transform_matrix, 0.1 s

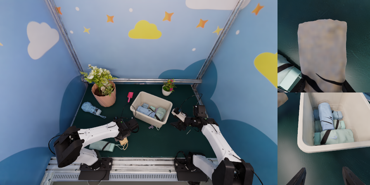R 243 -213 158, 41 62 -66, 84 -54 2, 60. L 174 158 74, 30 17 -94, 47 -88 -1, 49. Camera -140 40 882, 66 -1 -75, 1 -100 1
right matrix: 0.343 0.844 0.412 0.243 0.569 -0.535 0.624 -0.213 0.747 0.020 -0.664 0.158; gripper: 0.060
left matrix: 0.831 0.468 0.300 0.174 0.436 -0.884 0.172 0.158 0.345 -0.012 -0.938 0.074; gripper: 0.049

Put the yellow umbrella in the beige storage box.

right matrix: 0.357 0.848 0.392 0.232 0.552 -0.530 0.644 -0.212 0.754 -0.014 -0.657 0.139
left matrix: 0.831 0.469 0.300 0.174 0.437 -0.883 0.172 0.158 0.345 -0.012 -0.938 0.074; gripper: 0.008
